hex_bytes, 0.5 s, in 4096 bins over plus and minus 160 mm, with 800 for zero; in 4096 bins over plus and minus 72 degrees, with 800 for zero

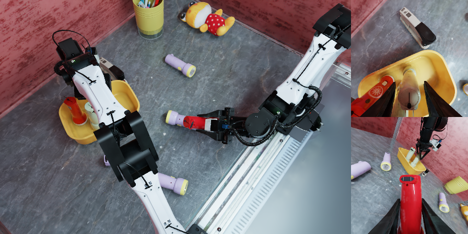R 77 750 423, -92 28 26, 8 -53 85, 36. L -239 753 539, -4 91 41, 100 0 10, 51. Camera 862, 0 86 51, 100 0 0

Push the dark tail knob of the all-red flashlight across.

7CA7D38407DE7F479DFFF88F9495657758C19236D2
